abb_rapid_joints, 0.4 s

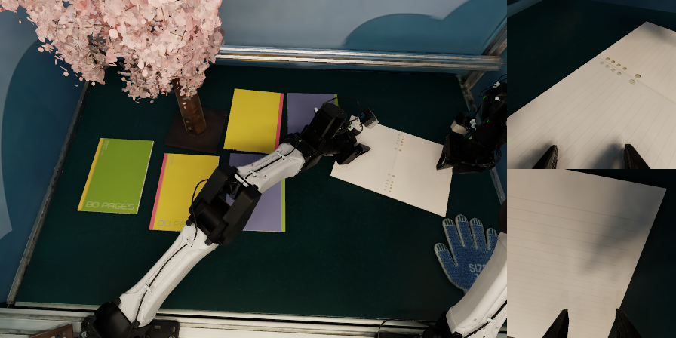R joints -17 129 108 -70 -4 -7, 419 -422 44, 2 8 -100, -18 -98 -8, 39. L joints -40 165 136 0 23 11, 503 -218 14, 36 -82 -44, -92 -40 0, 53. Camera 5 54 781, 46 2 -89, 5 -100 1
T_ROB_R: MoveAbsJ [-17.3,129.4,107.8,-69.5,-4.2,-6.6], vmax, fine, tool0;
T_ROB_R: g_MoveTo 39.1;
T_ROB_L: MoveAbsJ [-40.2,165.1,136.4,0.4,22.8,11.5], vmax, fine, tool0;
T_ROB_L: g_MoveTo 53.0;

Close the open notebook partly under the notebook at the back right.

T_ROB_R: MoveAbsJ [-20.5,131.2,108.8,-71.2,-8.5,-8.8], vmax, fine, tool0;
T_ROB_R: g_MoveTo 39.0;
T_ROB_L: MoveAbsJ [-40.3,166.5,136.3,-2.7,23.0,11.2], vmax, fine, tool0;
T_ROB_L: g_MoveTo 53.5;
